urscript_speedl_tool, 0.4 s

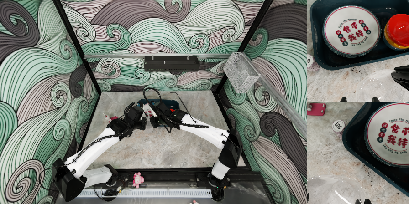R -2 679 425, -43 77 47, 82 12 56, 6. L -69 660 409, 26 72 64, 95 -9 -29, 29. Camera 884, 0 76 65, 100 0 0

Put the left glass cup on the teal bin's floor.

speedl(in_tool([0.007, 0.018, 0.004, 0.00, 0.00, 0.00]), a=5) # right
rq_move(255) # right
speedl(in_tool([-0.030, -0.099, -0.070, 0.01, 0.02, 0.00]), a=5) # left
rq_move(174) # left
